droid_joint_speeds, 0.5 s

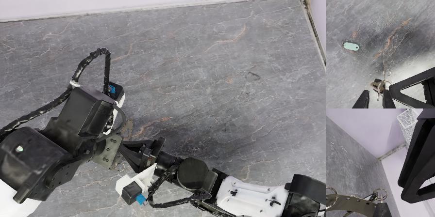R joints 57 105 33 69 -3 -55, 246 88 159, 50 86 -2, 50 -27 82, 2. L joints -38 83 78 -63 -5 -7, 265 112 197, 33 -17 -93, -50 -86 -2, 15. Camera 127 3 741, 33 -3 -94, -11 -99 0

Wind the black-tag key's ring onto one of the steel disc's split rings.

[0.00, 0.00, 0.00, -0.01, 0.00, -0.56, 1.00, 0.03, 0.55, 0.62, -0.61, 0.07, 0.01, 0.83]
